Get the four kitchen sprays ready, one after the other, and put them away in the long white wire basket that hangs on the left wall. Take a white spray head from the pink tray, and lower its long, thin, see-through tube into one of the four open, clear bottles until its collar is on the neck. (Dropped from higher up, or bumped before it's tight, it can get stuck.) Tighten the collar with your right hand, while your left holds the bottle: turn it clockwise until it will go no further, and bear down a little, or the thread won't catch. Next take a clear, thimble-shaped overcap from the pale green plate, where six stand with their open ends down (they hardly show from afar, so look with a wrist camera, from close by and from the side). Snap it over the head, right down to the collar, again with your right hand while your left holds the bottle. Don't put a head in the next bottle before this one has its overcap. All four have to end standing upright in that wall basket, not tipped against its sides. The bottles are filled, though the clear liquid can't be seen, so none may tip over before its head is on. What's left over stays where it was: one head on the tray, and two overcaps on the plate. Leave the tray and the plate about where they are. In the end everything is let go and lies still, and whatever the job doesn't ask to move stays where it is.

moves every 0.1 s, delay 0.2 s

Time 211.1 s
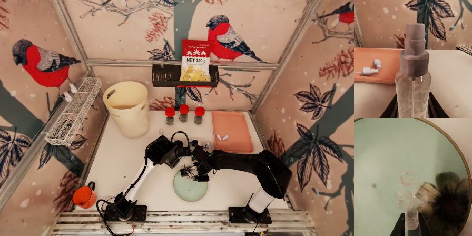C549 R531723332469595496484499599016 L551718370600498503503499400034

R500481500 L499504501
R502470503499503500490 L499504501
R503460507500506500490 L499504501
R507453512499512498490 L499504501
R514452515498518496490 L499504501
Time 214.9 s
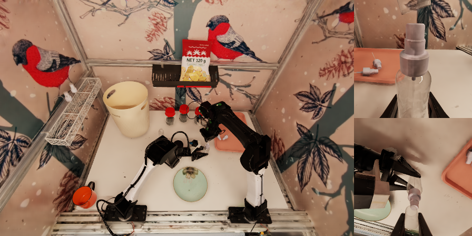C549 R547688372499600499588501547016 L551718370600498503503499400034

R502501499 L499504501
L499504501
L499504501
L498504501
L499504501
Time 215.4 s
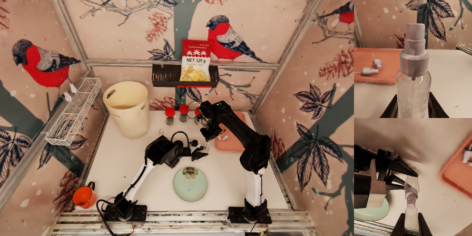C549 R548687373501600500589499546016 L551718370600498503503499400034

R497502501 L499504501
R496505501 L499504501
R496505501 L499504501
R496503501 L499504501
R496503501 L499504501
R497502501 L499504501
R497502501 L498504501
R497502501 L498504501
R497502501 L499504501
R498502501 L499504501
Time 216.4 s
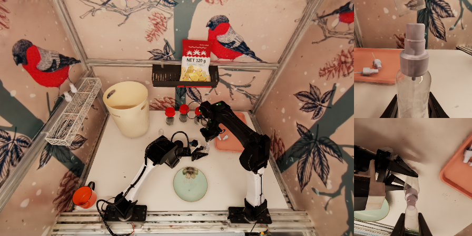C549 R548688373502600499589499546016 L551718370600498503503499400034

R499502500 L499504501
R499502499 L499504501
R500502498 L499504501
R500502498 L499504501
R500501498 L498504501
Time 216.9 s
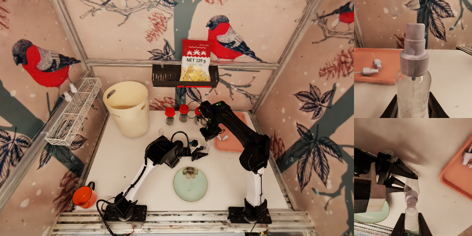C549 R548688374501600500589499546016 L551718370600498503503499400034

L499504501
L499504501
R500502499 L499504501
R500504498 L499504501
R500504498 L499504501
R500501499 L499504501
R501499498 L499504501
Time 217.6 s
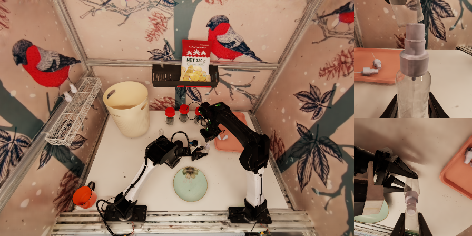C549 R548690373502600499589499546016 L551718370600498503503499400034

R502498495 L498504501
R503497493 L498504501
R504496491 L499504501
R505496490 L499504501
R505496490 L499504501
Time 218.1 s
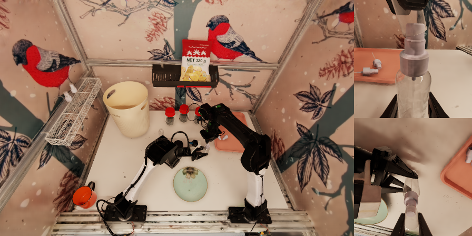C549 R549691372502600499589498546016 L551718370600498503503499400034

R505496489 L499504501
R504499491 L499504501
R504501492 L499504501
R503503493 L498504501
R503503493 L499504501
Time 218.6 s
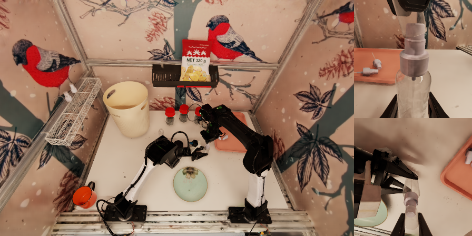C549 R549691372501600502589498546016 L551718370600498503503500400034

R503502493 L499504501
R503502493 L499504501
R503502493 L498504501
R503502493 L499504501
R503502493 L499504501
R503502493 L499504501
R503501493 L499504501
R502502494502500502490 L499504501
R502502496506500504490 L499504501
R501502498510500505490 L498504501
R499501500511500506490 L499504501
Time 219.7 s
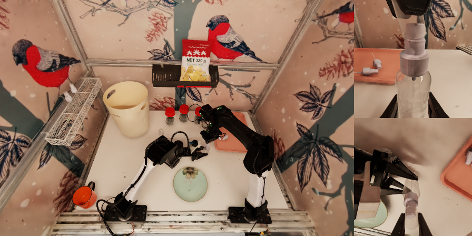C549 R549692372500600504589498546016 L551718370600498503503500400034

R500502500512500506490 L499504501
R500502499513500507490 L499504501
R500502499514500507490 L499504501
R500502499514500507490 L499504501
R500503499510500505490 L499504501
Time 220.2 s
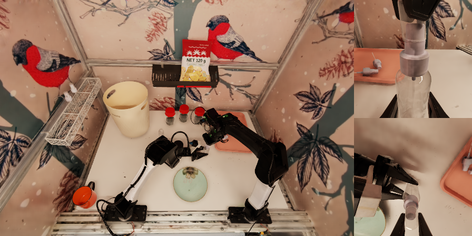C549 R549692371492598519589498546016 L551718370600498503503500400034

R500503500506500503490 L498504501
R500504500 L499504501
R500504499 L499504501
R505517490494500497490 L499504501
R509529482489500495490 L498504501
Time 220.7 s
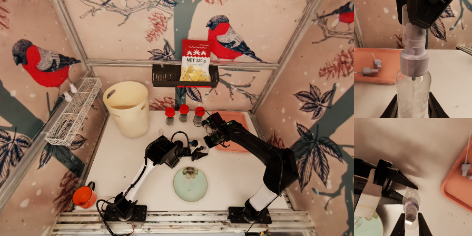C549 R549694371486594530589498545016 L551718370600498503503499400034

R510533479488500494490 L499504501
R513544471483500492490 L499504500
R517556464477500489490 L499504500
R518558462476500488490 L499504501
R518556462476500489490 L499504501
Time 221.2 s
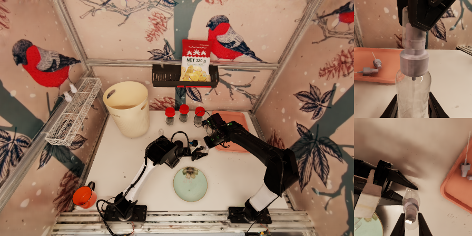C549 R549694371486594532589498545016 L551718370600498503503499400034

R517551463477500489490 L499504500
R517550463477499489490 L499504500
R517550463477499489490 L499504501
R512534473483499493490 L498504501
R508518482489499495490 L499504500
R504507490494499498490 L499504500
R499494499499499500490 L499504500
R499495499 L499504500
R500496498 L499504500
R500496498 L499504500
R500496498 L499504501
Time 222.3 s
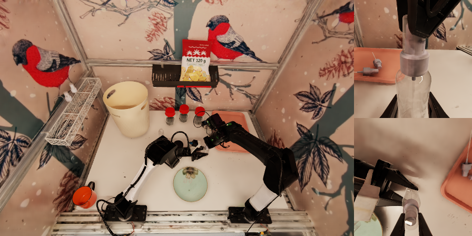C549 R549695371487594531589498545016 L552718370600498503503499400034

R500496498 L499504501
R500496498 L499504500
R500496498 L499504500
R500496499 L499504501
R500496499 L499504501
R500497500 L499504501
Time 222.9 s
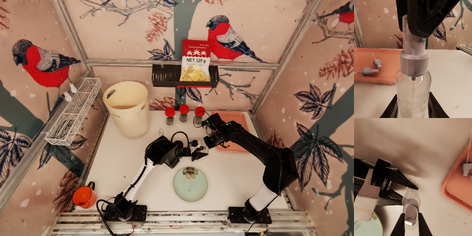C549 R549695371487595530589498545016 L552718370600498503503500400034

R500497500 L499504501
R500497500501500501525 L499499501
R500497500501500501525 L499494501497499501490
R499497501501500501518 L499494501
R498496505503500501500 L499494501
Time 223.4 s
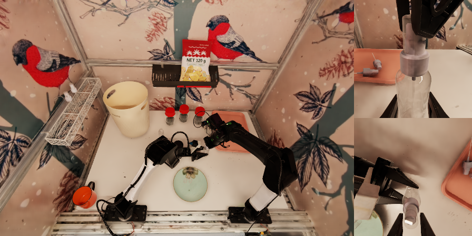C549 R550695370487595528589498545030 L552718370600498503503500400034

R498495506503500502500 L499494500
R498496505503500502500 L500494499
R500483505503500501500 L500494499
R503470504503500501500 L500494499
R518471500 L499494500
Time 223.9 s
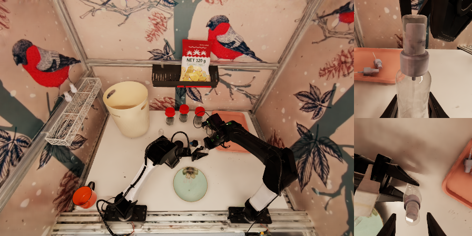C549 R550695369488596527589499546039 L552718370600498504504500400034

R534481493 L499494500
R542494487498502498500 L499494500
R540507491496507498500 L500494499
R534516495495511498500 L500494499
R528522503496517498500 L500494499499500500526
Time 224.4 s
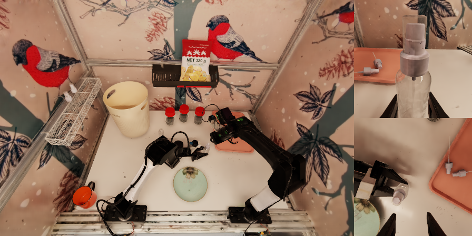C549 R556684372485593534590498544039 L552718370600498504504500400034

R526523510497523499500 L499494499499500500526
R522522516499527499500 L499492500499500499521
R523524521500529499500 L500489500
R524529522499531499500 L501488500502500497500
R525530522500532499500 L501488500503500497500
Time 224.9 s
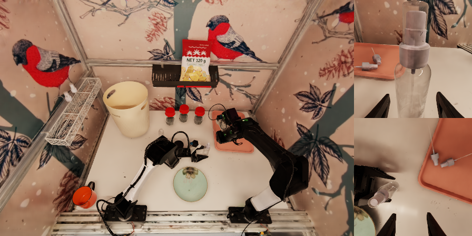C549 R566687374492593535597499524039 L551720370600501504504496400060

R525530522501532499500 L500488501503500497500
R525529521502532499500 L500488502503500497500
R526530521502533499500 L502484501503500505500
R527532521503533499500 L503481500503500513500
R527533521504533499500 L505476501504500519500
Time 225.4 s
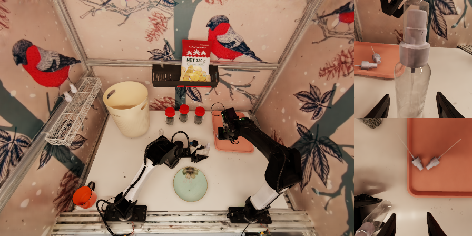C549 R572693383504592538600500490039 L551720370600502504504494400060

R527532521504533498500 L506474503505500521500
R527532520505532498500 L506484500504501524500
R528532520506532499500 L505496498501502527500
R527529520507531499500 L503502499501502521500
R526526519507528499500 L501502499501501513500
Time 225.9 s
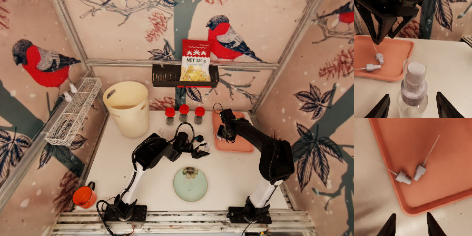C549 R578702391517591539590502457039 L551711370597525505507496400060

R522524516506524498500 L500502499502501507500
R517517511504518498500 L502497501503501502500
R516514510504515498500 L504490502505502499500
R515511510504514498500 L506486502505502498500
R516513510504514497500 L506486503505502497500
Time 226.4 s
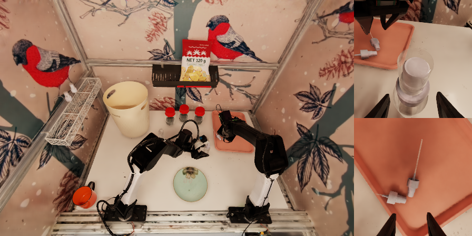C549 R583709396525589539576506436039 L550715369591541504508493401060

R516515508503513497500 L506486503504502497500
R515515507502512497500 L504488502503501497500
R515514507502512497500 L502492501
R515513507502511497500 L501495500
R513512505502509497500 L501497500
